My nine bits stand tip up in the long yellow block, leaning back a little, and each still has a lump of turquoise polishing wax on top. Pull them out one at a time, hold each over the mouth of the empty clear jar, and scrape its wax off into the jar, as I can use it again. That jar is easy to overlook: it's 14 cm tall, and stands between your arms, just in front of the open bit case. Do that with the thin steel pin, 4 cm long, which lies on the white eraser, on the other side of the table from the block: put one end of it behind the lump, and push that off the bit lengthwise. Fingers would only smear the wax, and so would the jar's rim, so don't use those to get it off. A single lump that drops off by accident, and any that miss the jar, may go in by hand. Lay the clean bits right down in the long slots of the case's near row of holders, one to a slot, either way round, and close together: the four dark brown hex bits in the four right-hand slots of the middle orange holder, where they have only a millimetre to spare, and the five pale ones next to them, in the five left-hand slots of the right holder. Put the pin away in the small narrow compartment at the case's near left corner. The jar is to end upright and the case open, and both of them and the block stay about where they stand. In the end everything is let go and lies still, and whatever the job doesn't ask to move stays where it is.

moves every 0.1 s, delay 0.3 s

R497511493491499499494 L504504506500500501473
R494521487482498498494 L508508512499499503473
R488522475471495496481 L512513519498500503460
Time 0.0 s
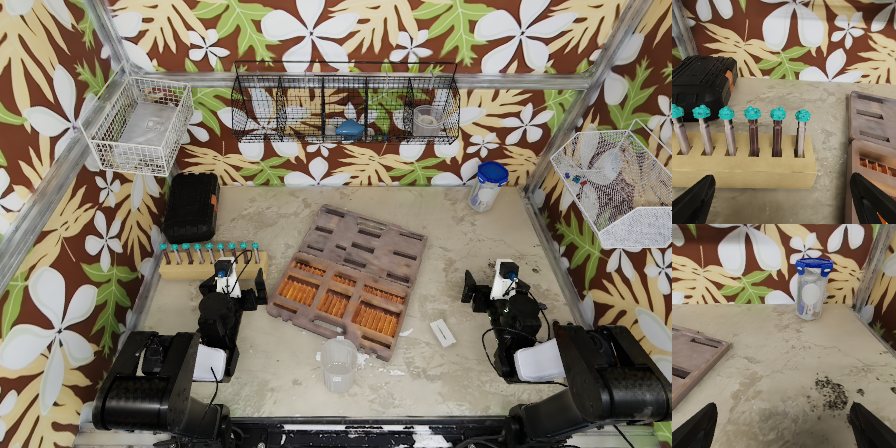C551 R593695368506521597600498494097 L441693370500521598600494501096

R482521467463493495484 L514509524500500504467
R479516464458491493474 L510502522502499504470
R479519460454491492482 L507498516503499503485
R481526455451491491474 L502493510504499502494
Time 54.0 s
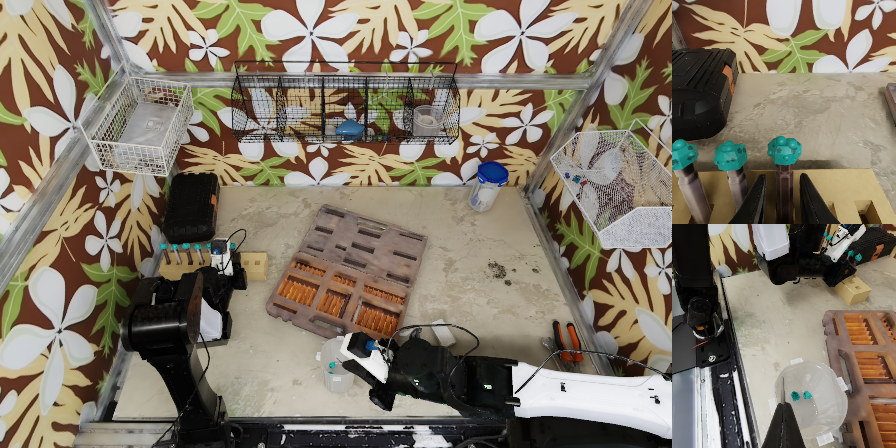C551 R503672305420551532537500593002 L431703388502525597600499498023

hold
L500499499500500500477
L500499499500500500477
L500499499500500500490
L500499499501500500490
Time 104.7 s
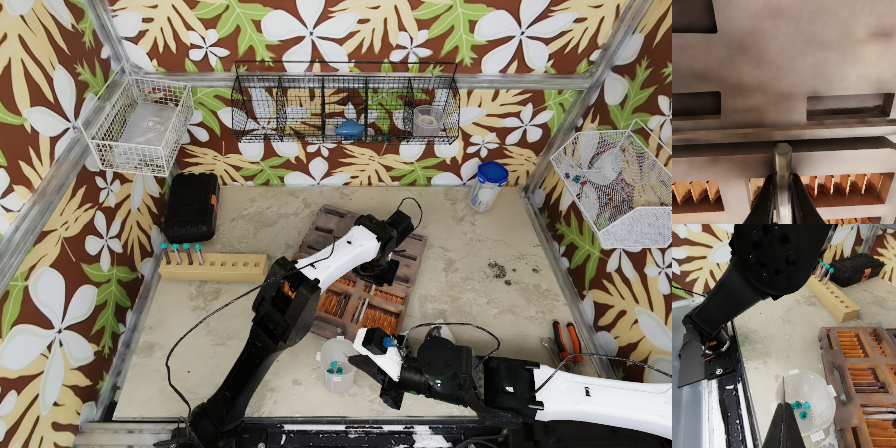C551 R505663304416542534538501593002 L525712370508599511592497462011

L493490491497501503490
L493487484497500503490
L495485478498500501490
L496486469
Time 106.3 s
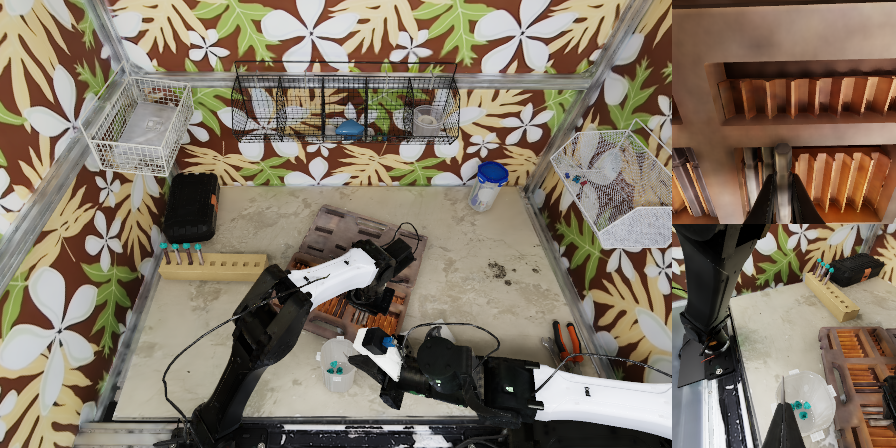C551 R505663304416542534538501593002 L519713351501600505592501462011

L502492498
L501499498
L500503498
L500503499
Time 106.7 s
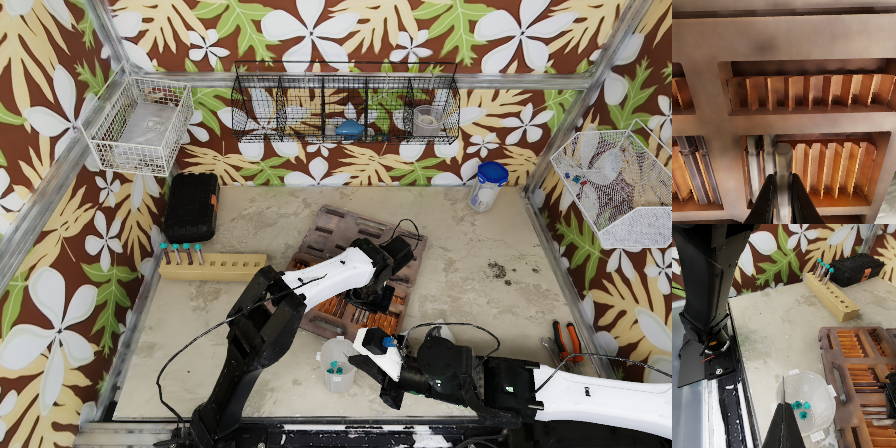C551 R505663304416542534538501593002 L520710351504600508592499462011

L500503499
L500503499
L500502499
hold
hold
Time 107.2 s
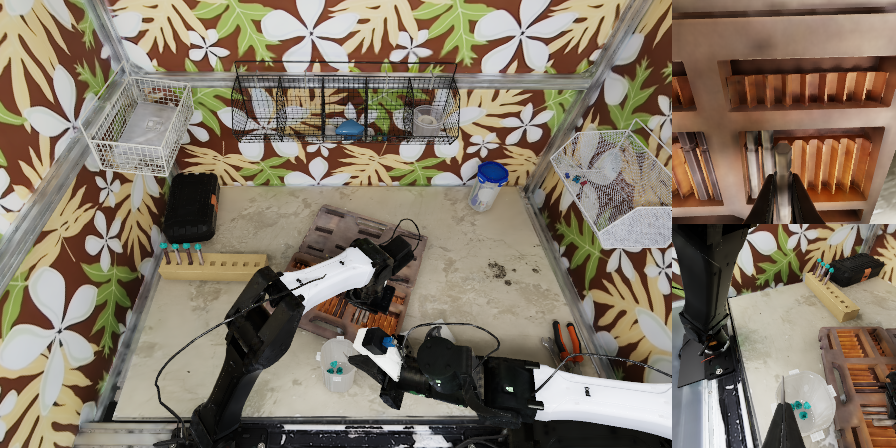C551 R505663304416542534538501593002 L520709350504600508592499461011

hold
L502504501
L504508503501500499490
L504512503
L503516502
L500516500
L499515500499500502490
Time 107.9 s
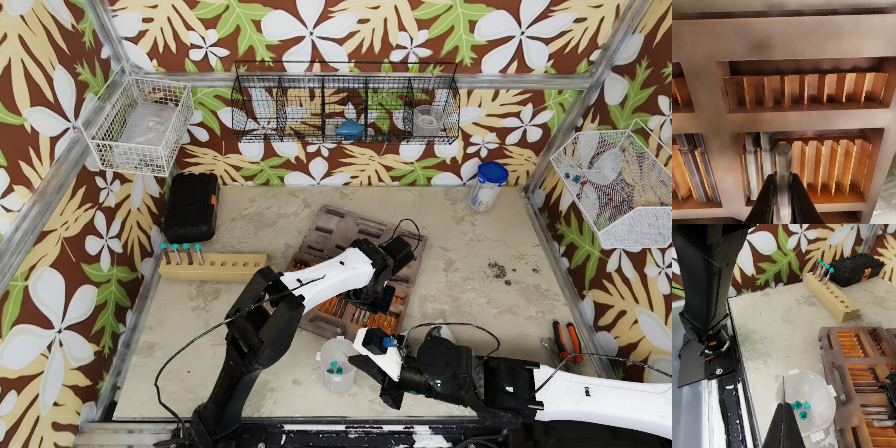C551 R505663304416542534538501593002 L520710351505600508592498461011

L499513500
L499510500
L499510499
L498510498
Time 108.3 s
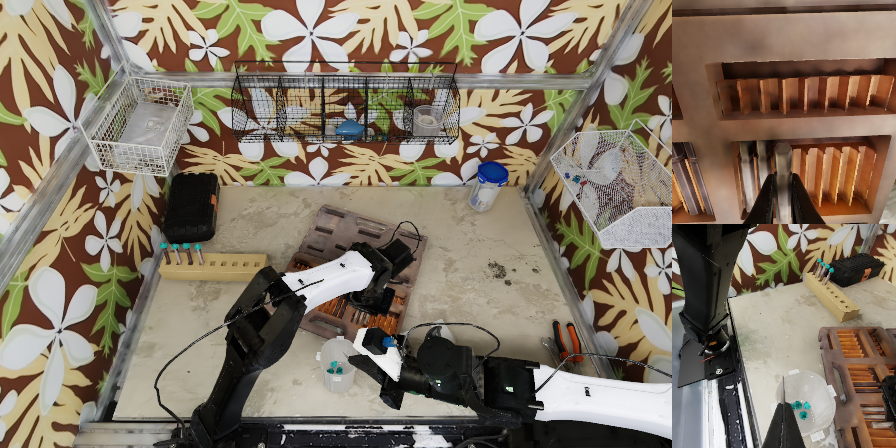C551 R505663304416542534538501593002 L520712351506599509592498461011

L498510496
L496510495
L496508495
L496506496
L498503498
L498501499
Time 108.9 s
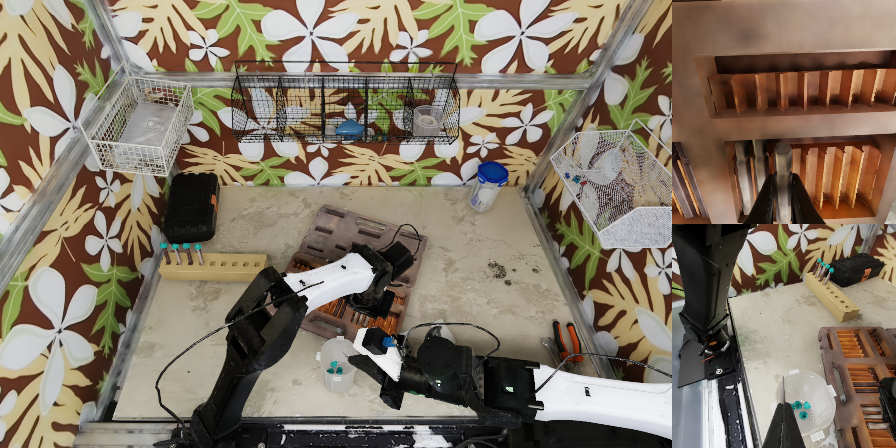C551 R505663304416542534538501593002 L520714349505600508592498461011

L498501498
L498501498
L498501498
L498501498
L498501498
L498501499
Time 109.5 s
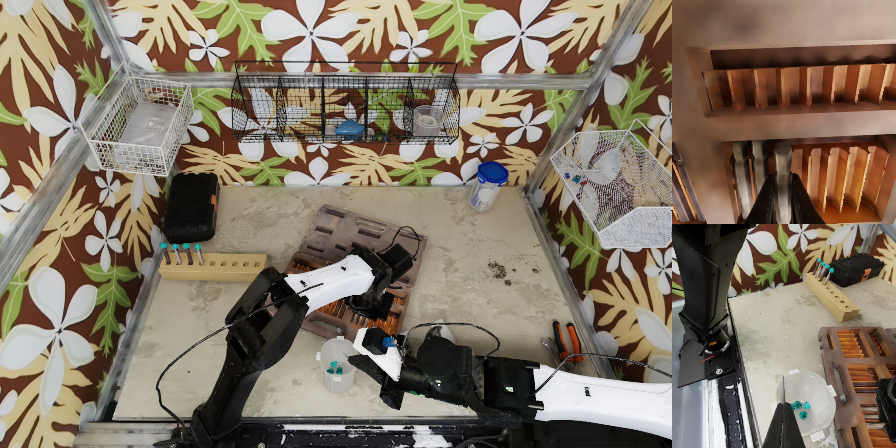C551 R505663304416542534538501593002 L520715349505600508592498461011

hold
hold
L499500499499500500514
L499500499499500500506
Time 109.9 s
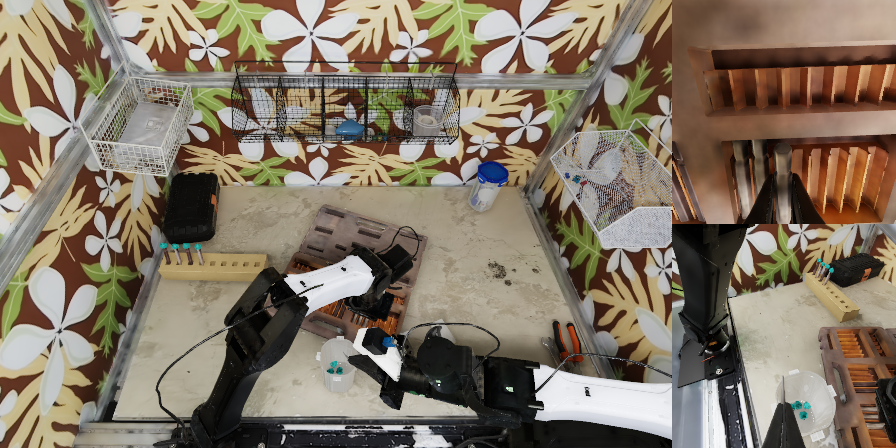C551 R505663304416542534538501593002 L520714349505599509592499461011

hold
L498501500
hold
hold
hold
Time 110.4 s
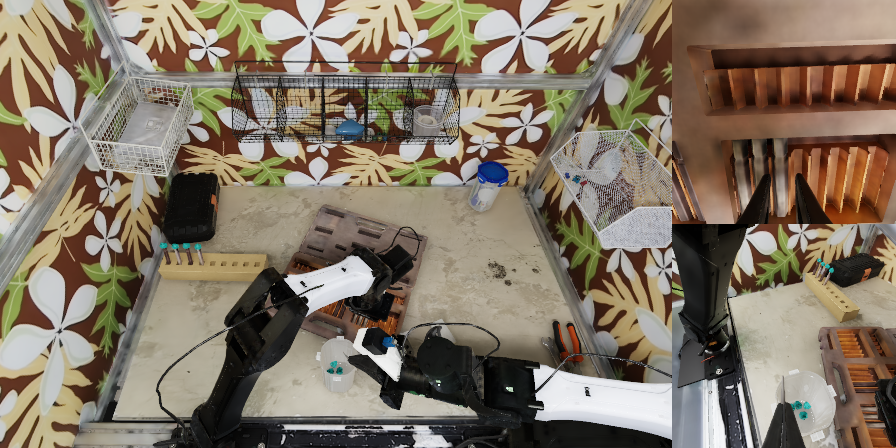C551 R505663304416542534538501593002 L520714349505599509592499461017

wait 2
L498491498499500501500
L496482496498500502500
L493462499501500501500
L494443507505500498500
L477441521517498494500
L459447532526497490500
L434466537531495491500
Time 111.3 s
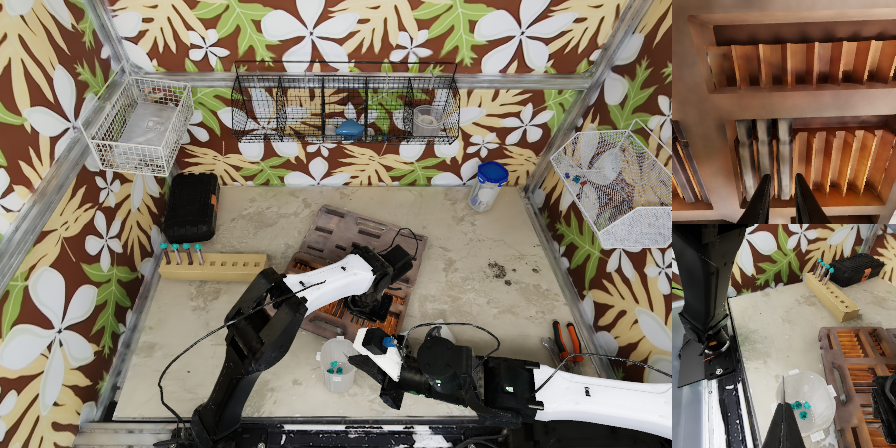C551 R505663304416542534538501593002 L518712346502600505592500461016

L427480542533494492500
L430487545535495493500
L433486547537496493500
L434482548539497493504
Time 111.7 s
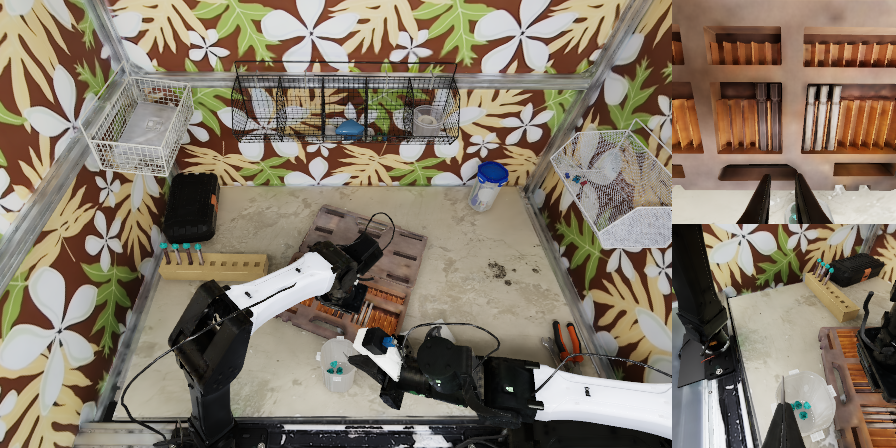C551 R505663304416542534538501593002 L500700349508598520594500466016

L434478549540498492500
L434474550541498493500
L435472549541500493500
L435469548541500494500
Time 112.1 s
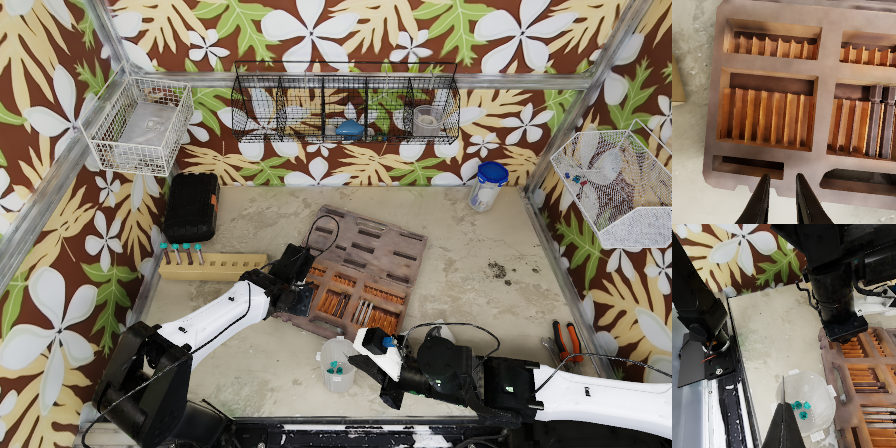C551 R505663304416542534538501593002 L472702355509589544597502475019

L434467547542501495500
L435465544541501497505
L436466541540501498505
L444470536535502500500
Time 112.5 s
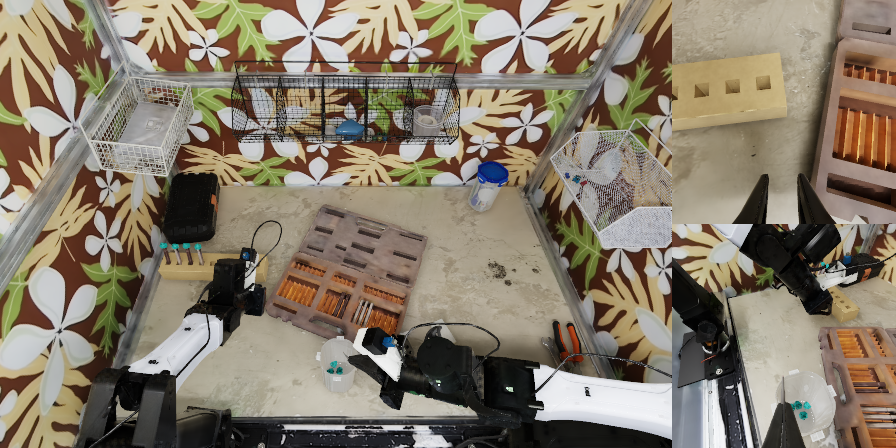C551 R505663304416542534538501593002 L445704363508573567599501487020

L450472532532502502500
L463470528528503503500
L470470524525503504500
L477472520520503505500
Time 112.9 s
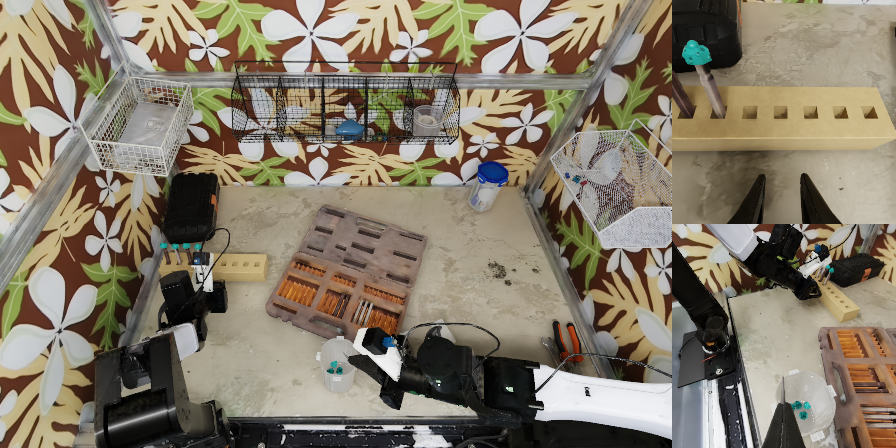C551 R505663304416542534538501593002 L422705369505555583600496497024

L478475517517501505500
L484476515514501505500
L489476515513501506500
L492475514511502506500
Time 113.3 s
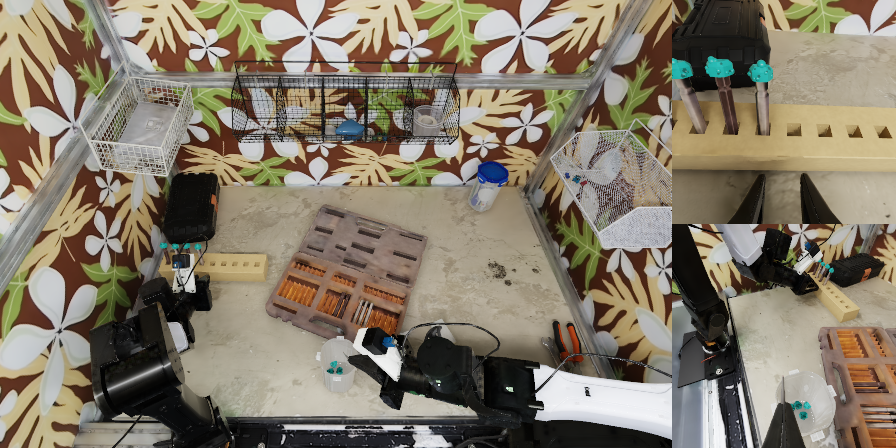C551 R505663304416542534538501593002 L413705373505544590600494497024

L493477513510501506500
L493479513509501505500
L492479513509501505500
L493481511508501505500
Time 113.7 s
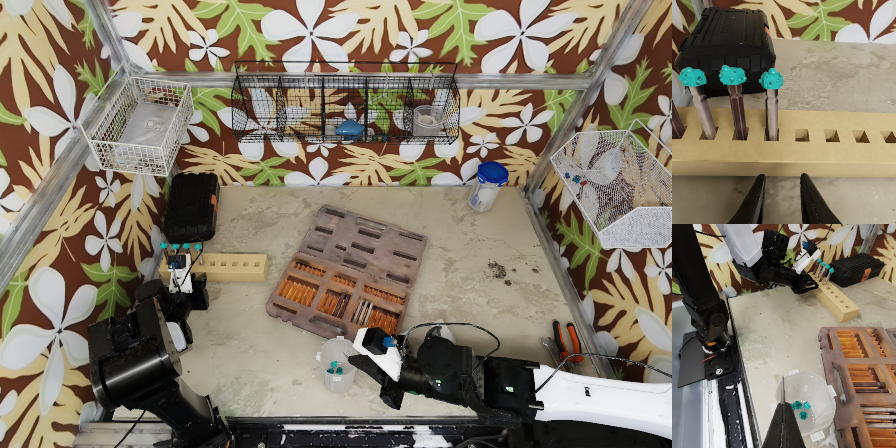C551 R505663304416542534538501593002 L412705373505541591600494497024

L495487507506500504500
L497494503503500502500
L499498501
hold
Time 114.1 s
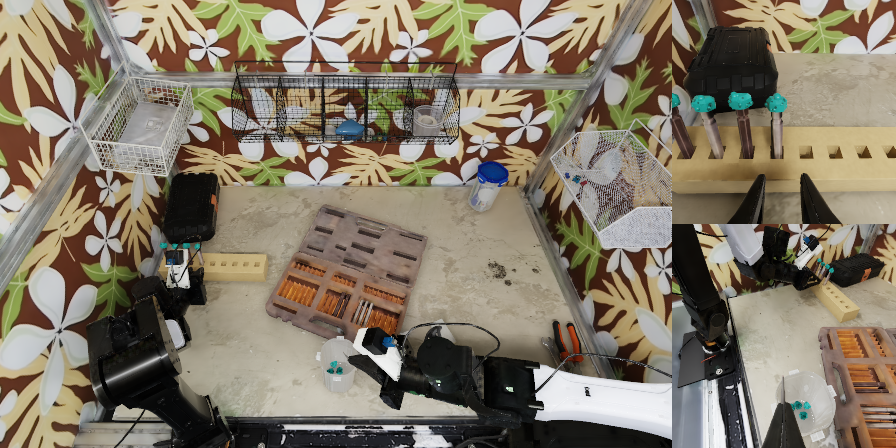C551 R505663304416542534538501593002 L410700376505536593600497496024

hold
hold
L499501507501499500500
L498503514
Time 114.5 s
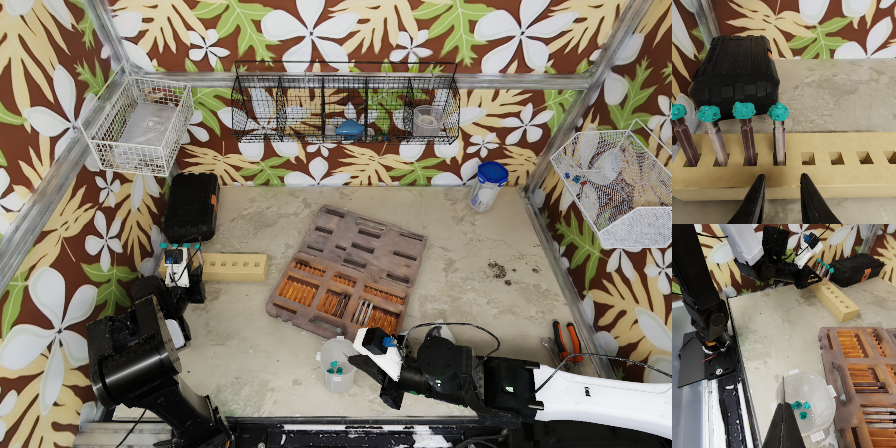C551 R505663304416542534538501593002 L410699377505534594600499496024

L499506520
L499507523
L501506522
L500506520
L500506515
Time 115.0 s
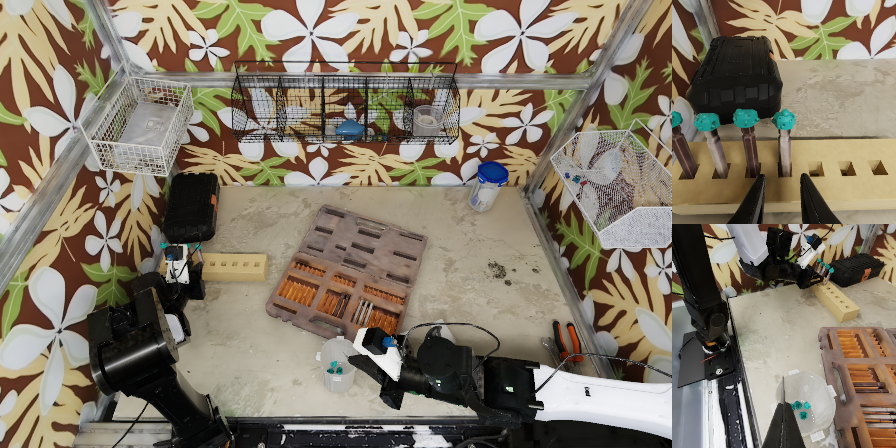C551 R505663304416542534538501593002 L409701381505533594600499495024

L500505512
L500504506
L500502503
hold
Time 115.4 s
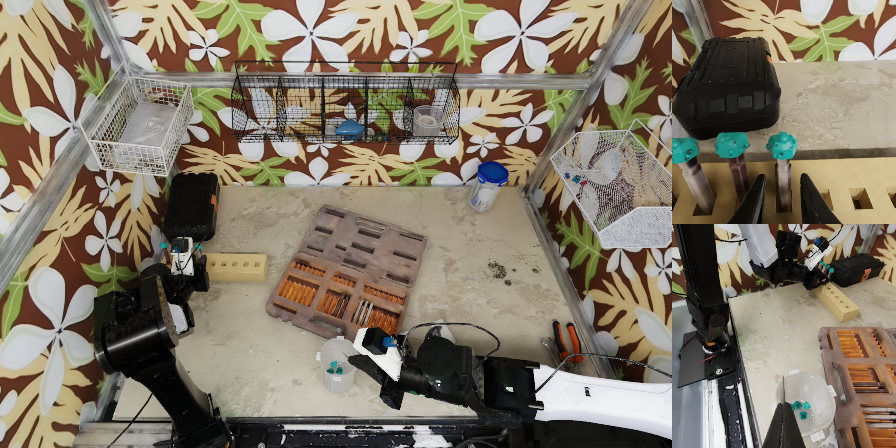C551 R505663304416542534538501593002 L409703387505533594600500495024

hold
L500502501
L501502501
L500502501
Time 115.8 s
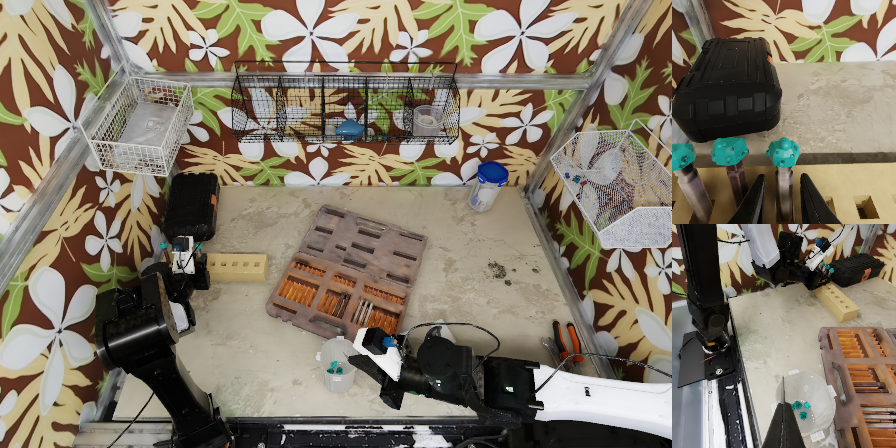C551 R505663304416542534538501593002 L409703388505532595600500495024

hold
hold
hold
hold
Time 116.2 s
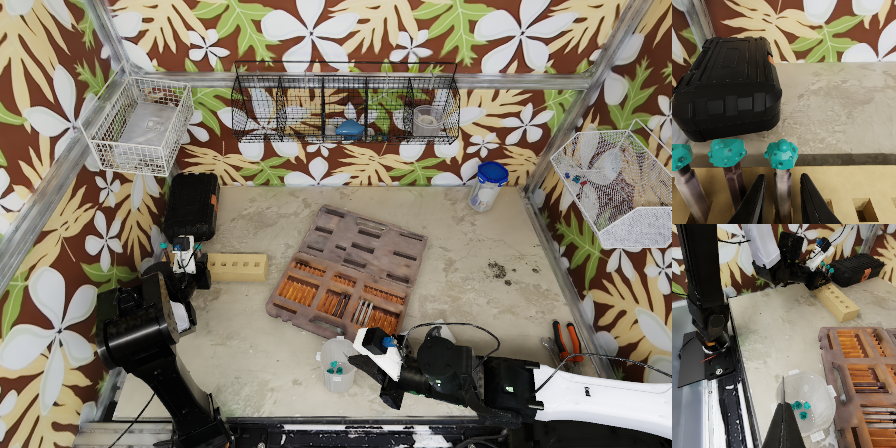C551 R505663304416542534538501593002 L409703388504533594600499496024

hold
R498507500499500498499 L501500500500501500476
R496515500498500496499 L501500500500501500476
R494522501498500493499 L501494502502501500490
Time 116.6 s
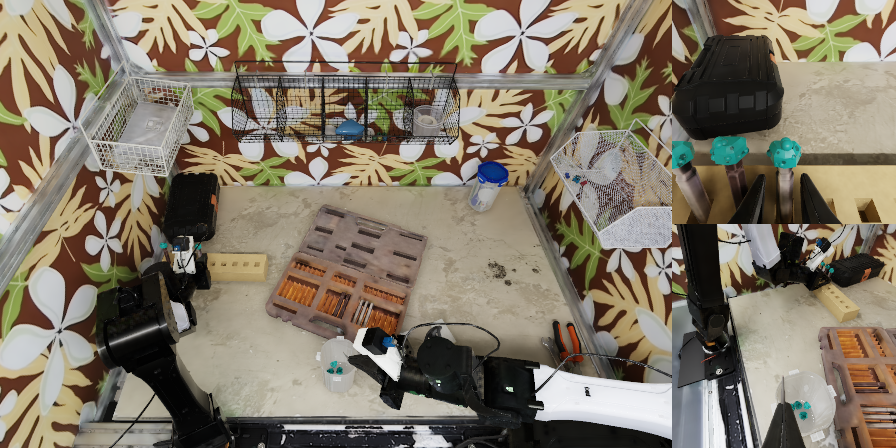C551 R505663304416542534538501593002 L409703388503533594600499497024

R494526501498500492499 L501487504504501499490
R496521501498500493499 L501477507506501499490
R497515500498500495499 L501468510508501500490
R499508500 L502456512505501499490
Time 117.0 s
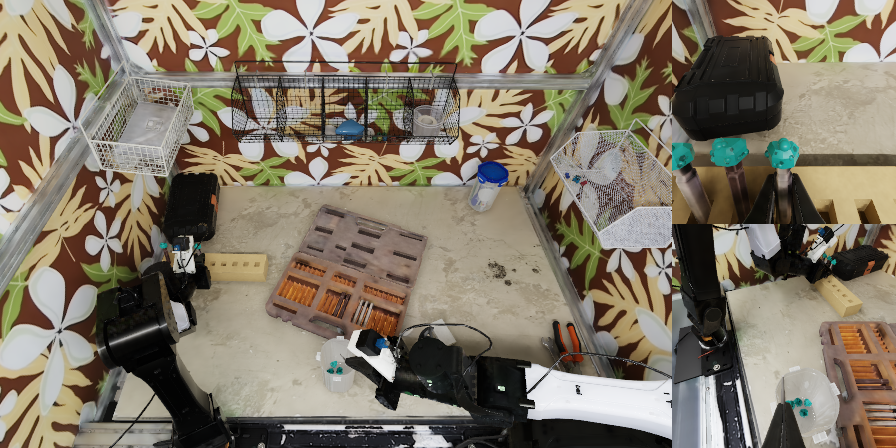C551 R504668305418546533538500593002 L409703388503533594600499497011

R500505500 L504445514502501499490
R500502500 L517436502496506497490
R500502499 L529440486488510494490
R500502500 L547469454475515489490
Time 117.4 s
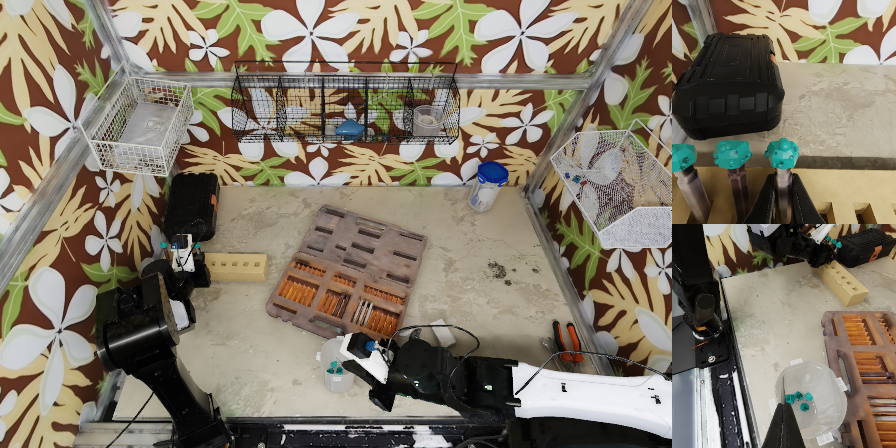C551 R503672305420550533538500593002 L409701390504534594600496498011

R501502500 L562495433465520484490
L571513419458524482490
L573516414456525482490
L573510412457525482490
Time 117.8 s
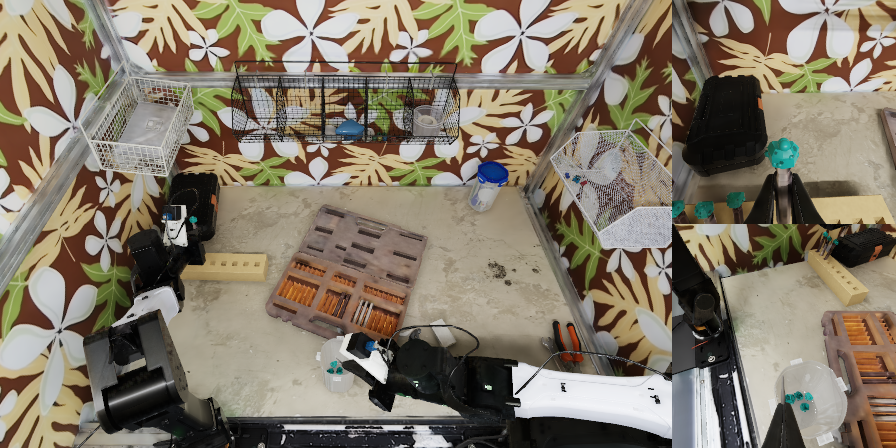C551 R503672305420551533538500593002 L416677387512537592599493490011

L573504410459525482490
L572500408460524481490
L571497408460523481490
L570494409461523481490
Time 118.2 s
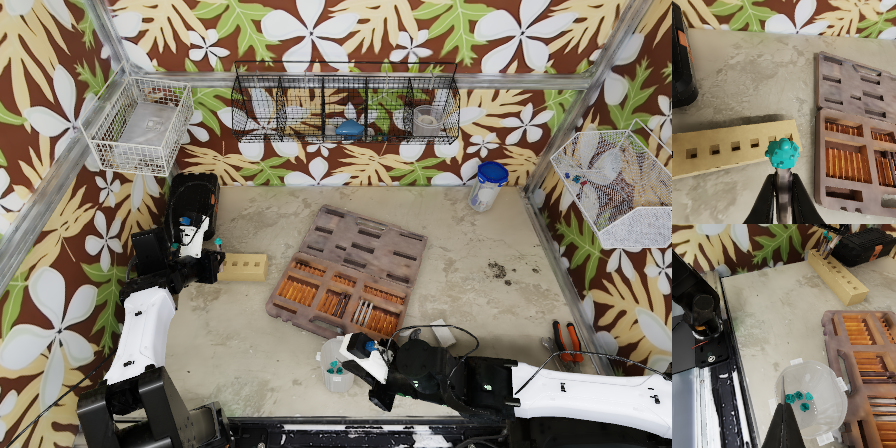C551 R503672305420551533538500593002 L436677367537563568593474475011

L568490411462522481490
L567487414463521481490
L566486418464520481490
L563487421463516483490
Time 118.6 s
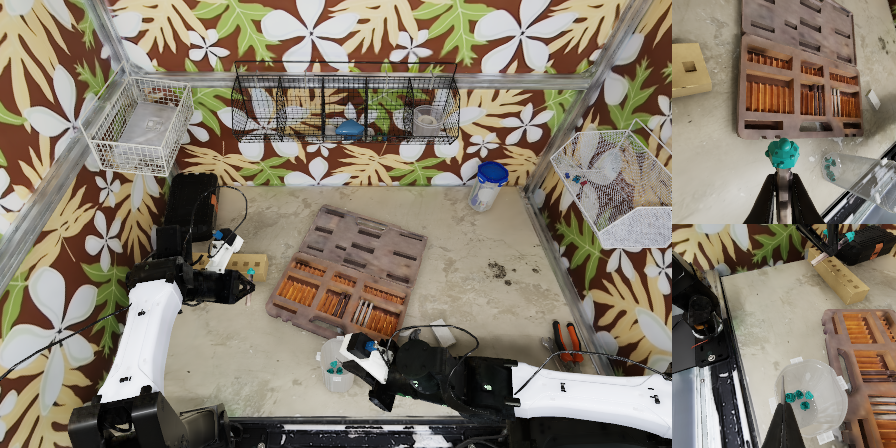C551 R503673305421551533538500593002 L456677345558575531581451467011

L558488424463513485490
L553494434469508488490
L548499444476503490490
L539500456484500493490
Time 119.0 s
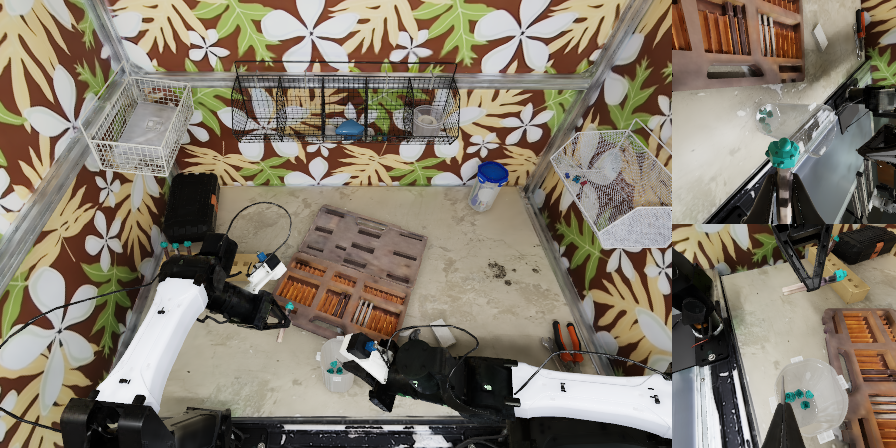C551 R503673305421551532538500593002 L478674324571570493565431467011

L533499467490498494490
L522499477492498496490
L514501483493498497490
R498506500500500499499 L506500489494498498490
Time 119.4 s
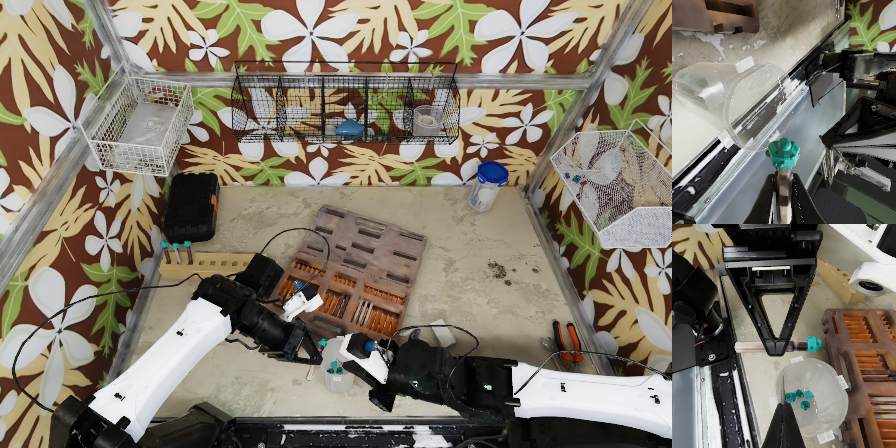C551 R503673305421551532538500593002 L493676306573563472557422474011

R497511500499500497499 L501501491495498499490
R497515501499500496499 L498500492496499499490
R497516501499500495499 L497501491497500499490
R498510500 L496501490497501500490
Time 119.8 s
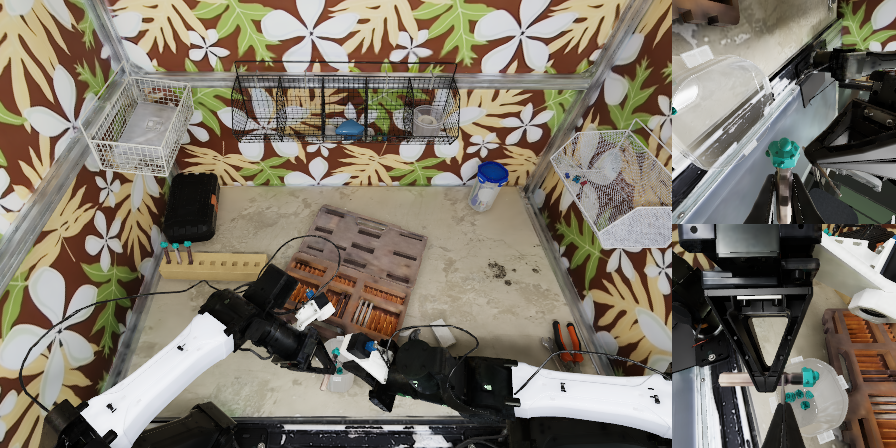C551 R503673305421552532538500593002 L498676303574560472556420477011

R499506500 L496501490497501500490
R499503500 L497500491497501500490
R499503500 L497501493497501500490
R499502500 L498501494497501500490
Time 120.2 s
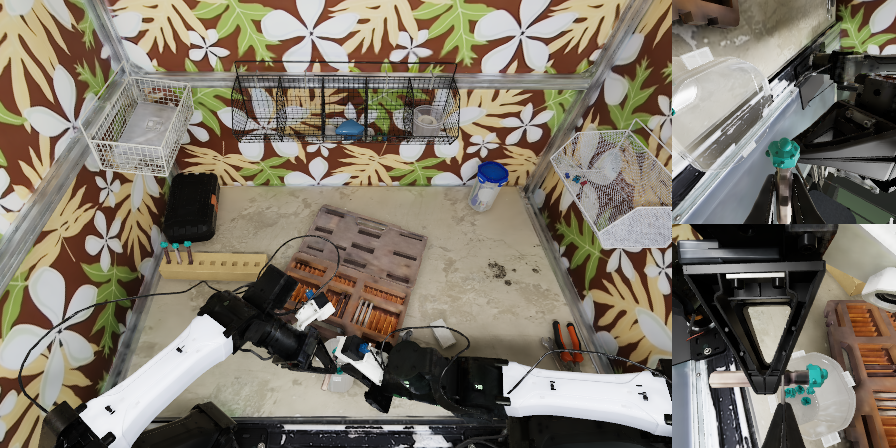C551 R502677305423555532538500593002 L498676303575560472556420478011

L499500496
L500499498
hold
hold
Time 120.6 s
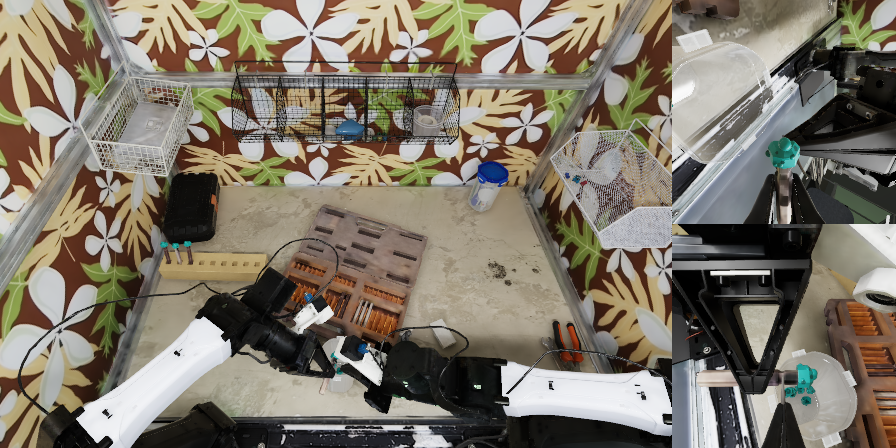C551 R502677305423556532538499593002 L497676301575560471556420479011

hold
hold
R500502500
R499504500
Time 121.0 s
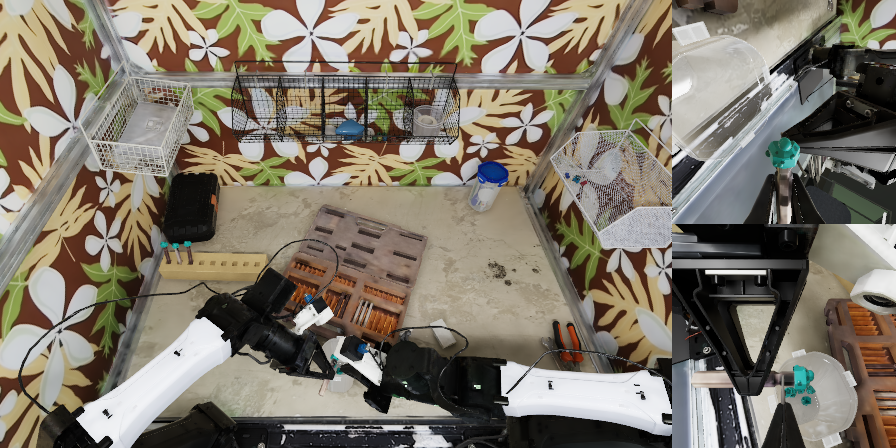C551 R502677305423556532538499593002 L497676301575559470556419480011

R501504504500501499499
R502503508500502499499
R504502512500504500499
R505501515500505500499
R506501516500505500499
R507501519501506500499
R508501521501507500499
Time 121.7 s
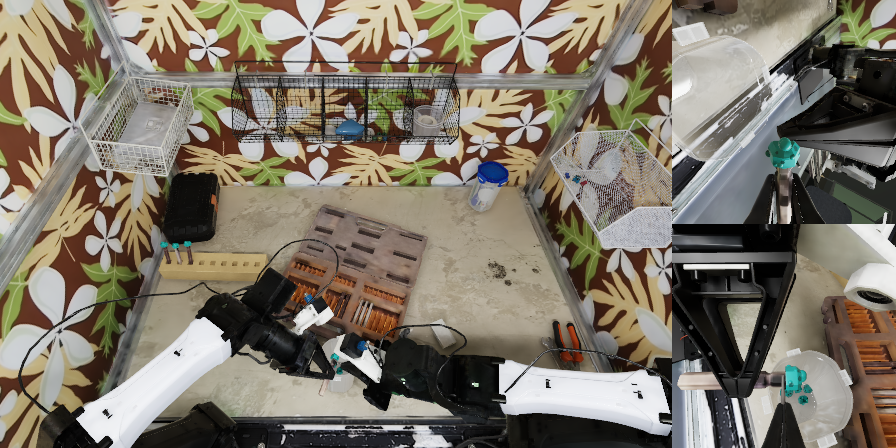C551 R502678306424557532539500592002 L497676301575559470556419480011

R508501520502507500499
R505501512502505500499
R503501506502503500499
R503495504502502501499 L498500508
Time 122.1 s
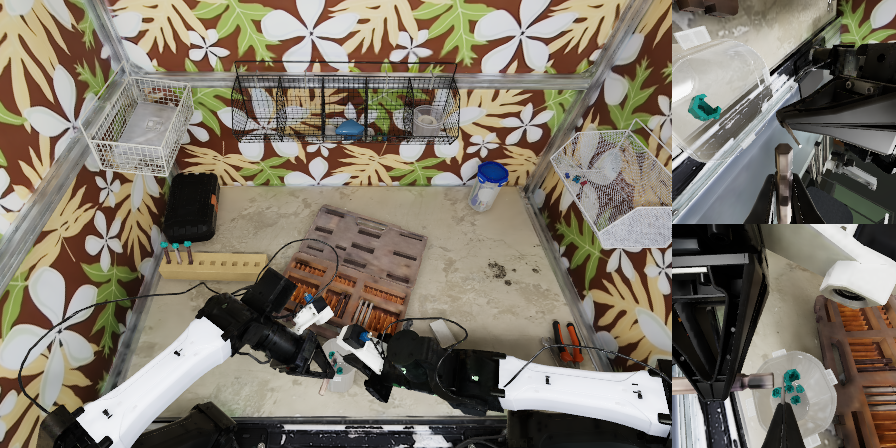C551 R504678310425557535543501590002 L497676301575559470556419480011

R504490503502502503499 L496500517501502500490
R505483501503501505499 L496498542501501502490
R505477500504501507499 L497494563501499502490
R505475496504500508499 L504496572508498514490
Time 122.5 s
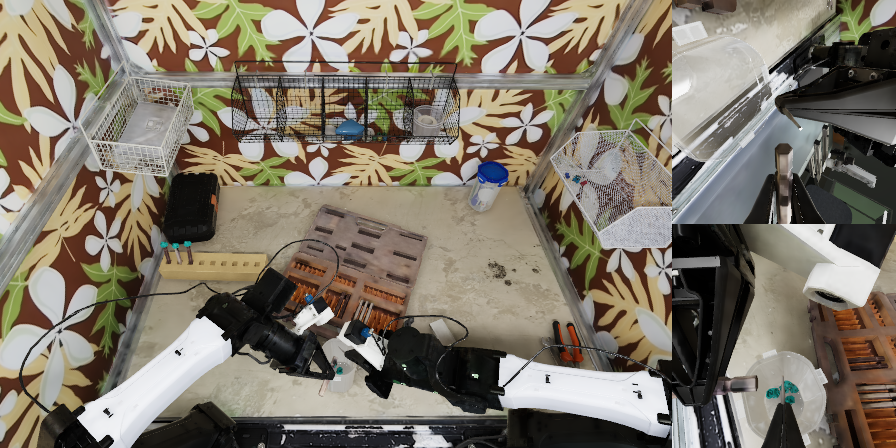C551 R504678312426557536544500590002 L497676301574559469556419480011

R504478492503498507499 L510500569514498526490
R502480489503497507499 L517501554519499536490
R501481486503496506499 L519503546520497541490
R501482484503496506499 L518509541519494544490
